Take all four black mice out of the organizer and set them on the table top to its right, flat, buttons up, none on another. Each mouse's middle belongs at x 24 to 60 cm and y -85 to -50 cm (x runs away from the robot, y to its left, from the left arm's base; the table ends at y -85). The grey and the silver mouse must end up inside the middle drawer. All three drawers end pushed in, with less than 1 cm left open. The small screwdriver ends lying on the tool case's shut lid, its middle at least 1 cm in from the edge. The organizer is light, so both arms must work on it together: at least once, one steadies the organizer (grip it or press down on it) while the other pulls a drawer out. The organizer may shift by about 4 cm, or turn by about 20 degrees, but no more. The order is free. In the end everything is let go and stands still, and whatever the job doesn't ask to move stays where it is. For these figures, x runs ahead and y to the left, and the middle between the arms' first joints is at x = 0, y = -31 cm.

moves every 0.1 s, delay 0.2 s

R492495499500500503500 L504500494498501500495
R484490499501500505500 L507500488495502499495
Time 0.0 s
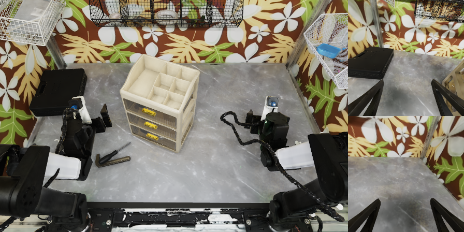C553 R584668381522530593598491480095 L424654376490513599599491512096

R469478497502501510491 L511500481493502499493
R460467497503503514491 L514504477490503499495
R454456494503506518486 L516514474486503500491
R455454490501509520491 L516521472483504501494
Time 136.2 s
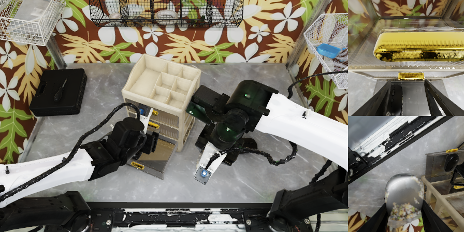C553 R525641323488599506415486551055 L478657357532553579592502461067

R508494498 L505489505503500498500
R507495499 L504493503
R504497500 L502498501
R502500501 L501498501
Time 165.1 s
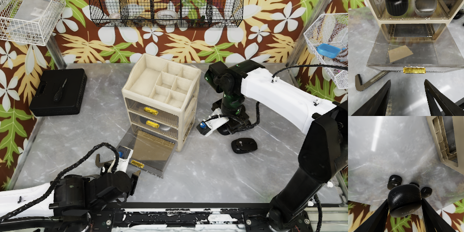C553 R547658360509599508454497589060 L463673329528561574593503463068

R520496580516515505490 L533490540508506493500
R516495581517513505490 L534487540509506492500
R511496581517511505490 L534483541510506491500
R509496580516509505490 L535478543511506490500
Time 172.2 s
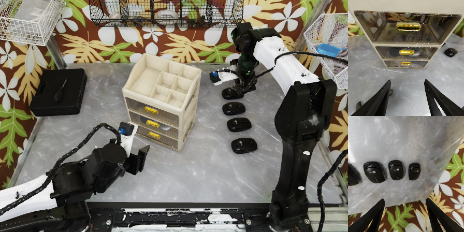C553 R561652401507596527490474596078 L471652339537546581591499459068

R500504500 L498506499
R500504501 L500504499
R500504501 L501503499
R500504501 L502501499
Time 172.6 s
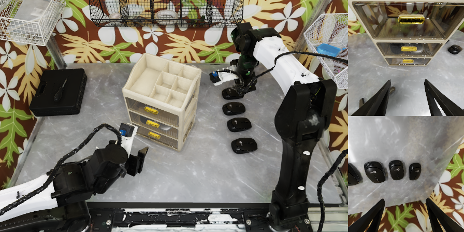C553 R561652401508596526490474596078 L470654339534548581592501460068

R500503501
L502499500
hold
L501499500
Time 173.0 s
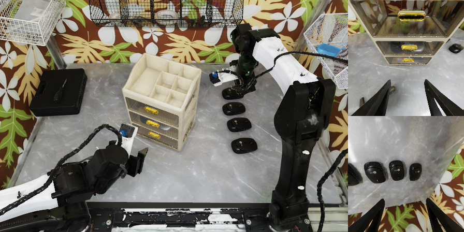C553 R561653401508596525490475596078 L470655339534549580592502460068

L502498500
L502498500
L501498500
L501498500
L501498500
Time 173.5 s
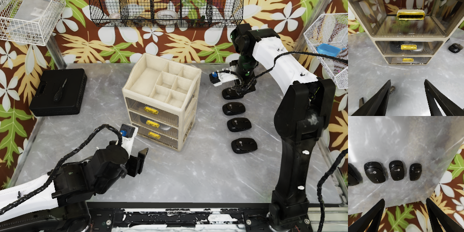C553 R561653401508596525490475596078 L470655339534549580592501460068

L501498500
L500498500
L500498501
hold
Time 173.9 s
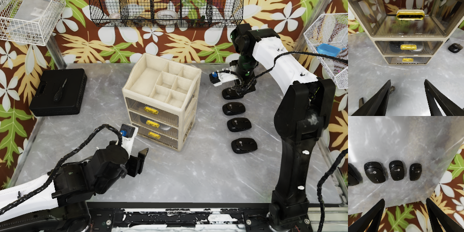C553 R561653401508596525490475596078 L470655339535549580591501460068

hold
hold
hold
hold
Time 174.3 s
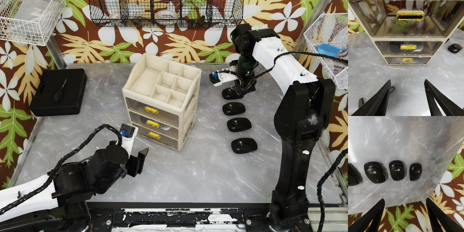C553 R561653401508596525490475596078 L470655339535549580591501460068

hold
hold
hold
hold
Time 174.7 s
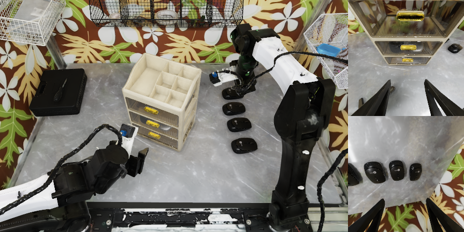C553 R561653401508596525490475596078 L470655339535549580591501460068

done
